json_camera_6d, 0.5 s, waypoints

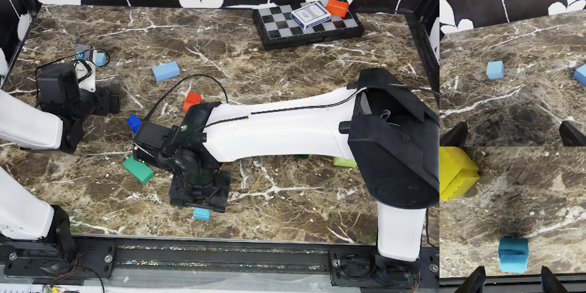R -36 111 683, -2 52 85, 99 15 -6, 55. L -288 -145 811, 0 -53 85, 98 15 9, 93. Camera 689, 0 -52 -86
{"right": {"position": [-0.036, 0.111, 0.683], "rotation": [0.160, -0.842, 0.515, 0.987, 0.149, -0.064], "gripper": 0.055}, "left": {"position": [-0.288, -0.145, 0.811], "rotation": [0.176, -0.834, -0.523, 0.984, 0.151, 0.090], "gripper": 0.093}}

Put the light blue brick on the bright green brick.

{"right": {"position": [-0.035, 0.126, 0.706], "rotation": [0.165, -0.843, 0.512, 0.986, 0.137, -0.092], "gripper": 0.055}, "left": {"position": [-0.288, -0.145, 0.810], "rotation": [0.176, -0.834, -0.524, 0.984, 0.151, 0.090], "gripper": 0.093}}
